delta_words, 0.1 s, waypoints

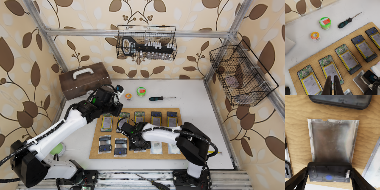R -11 855 282, -2 100 7, 99 2 11, 72. L -119 665 442, 38 72 57, 85 -2 -53, 2. Camera 894, 1 79 61, 100 -1 0

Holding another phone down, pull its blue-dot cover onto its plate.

R right 2 down 5 away 1 tipright 1 close 41 L up 3 away 1 tipaway 0 close 1
